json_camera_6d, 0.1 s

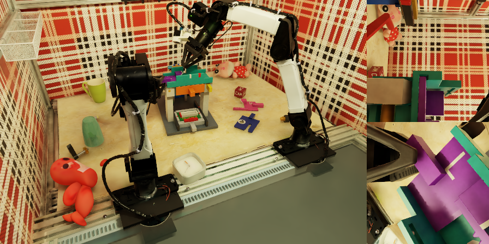R 10 -222 960, -59 78 20, 34 2 94, 29. L -85 -159 982, 52 -49 70, 0 -82 -58, 31. Camera 640, 0 -82 -58
{"right": {"position": [0.010, -0.222, 0.960], "rotation": [-0.732, -0.621, 0.280, 0.344, 0.017, 0.939], "gripper": 0.029}, "left": {"position": [-0.085, -0.159, 0.982], "rotation": [-0.852, -0.304, 0.426, 0.003, -0.816, -0.578], "gripper": 0.031}}

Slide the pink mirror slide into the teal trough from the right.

{"right": {"position": [0.013, -0.223, 0.960], "rotation": [-0.733, -0.622, 0.275, 0.341, 0.013, 0.940], "gripper": 0.028}, "left": {"position": [-0.085, -0.160, 0.982], "rotation": [-0.852, -0.305, 0.426, 0.003, -0.816, -0.578], "gripper": 0.032}}
